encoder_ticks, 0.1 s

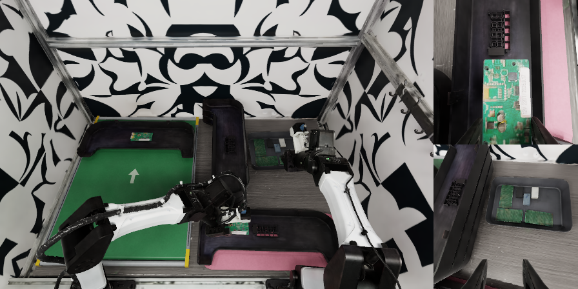R joints -5 78 67 -38 -14 -7, 374 -298 217, 65 17 -74, 16 -98 -9, 37. L joints -58 105 72 -29 14 29, 184 -88 89, 0 -50 -87, -100 2 -1, 47. Camera -104 -43 911, 61 -1 -79, -1 -100 1
1994,2933,2805,1612,1894,1966,37,1392,3243,2870,1714,2210,2376,47

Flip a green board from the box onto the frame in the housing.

1994,2933,2805,1612,1894,1968,36,1388,3254,2881,1717,2208,2372,36
